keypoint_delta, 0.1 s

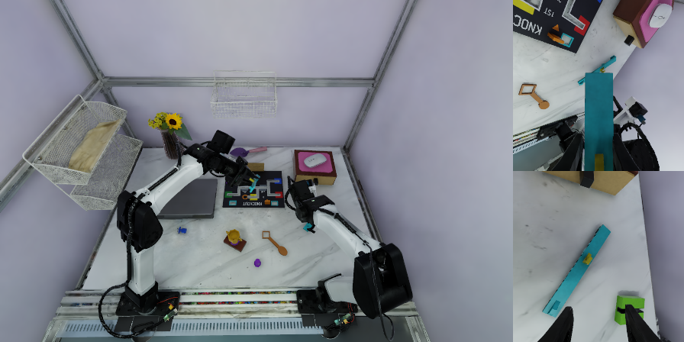R 245 763 420, 46 77 45, 87 -48 -8, 47. L -6 658 491, 76 65 3, 54 -66 52, 24. Camera 881, 1 78 63, 100 -1 0

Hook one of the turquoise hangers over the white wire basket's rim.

R530509542470489531483530482 L482478504485498548510472587
